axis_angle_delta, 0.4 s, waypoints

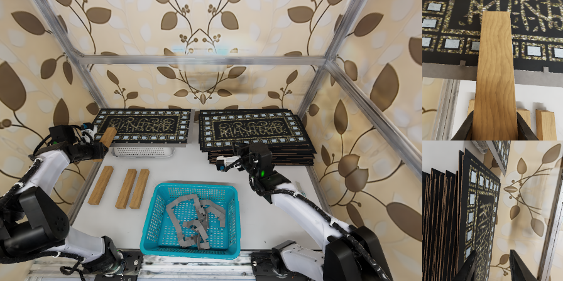R 380 -152 223, 87 35 -35, 33 13 94, 35. L 397 436 178, 64 0 -77, 6 -100 4, 36. Camera -56 -58 798, 64 1 -77, 1 -100 -1

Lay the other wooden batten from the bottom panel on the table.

right rotation: -0.01 0.71 -0.71 0.1; gripper: 3.4
left position: -11.6 -1.8 -0.1; rotation: 0.35 -0.81 -0.48 6.4; gripper: 2.0
